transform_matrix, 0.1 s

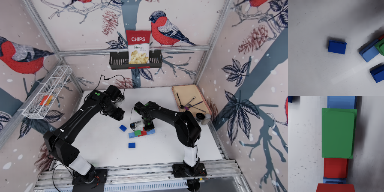R 262 -64 79, 0 0 -100, 98 18 0, 31. L 290 133 221, 20 -12 -97, -51 -86 0, 73. Camera -125 -28 871, 66 -2 -75, -5 -100 -2
right matrix: -0.175 0.984 0.003 0.262 0.984 0.175 0.001 -0.064 0.001 0.003 -1.000 0.079; gripper: 0.031
left matrix: 0.839 -0.506 0.199 0.290 -0.491 -0.863 -0.121 0.133 0.233 0.004 -0.973 0.221; gripper: 0.073

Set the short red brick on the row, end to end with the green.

right matrix: -0.165 0.986 -0.009 0.262 0.986 0.165 0.000 -0.052 0.002 -0.009 -1.000 0.085; gripper: 0.020
left matrix: 0.840 -0.506 0.198 0.290 -0.491 -0.863 -0.120 0.133 0.232 0.004 -0.973 0.221; gripper: 0.074
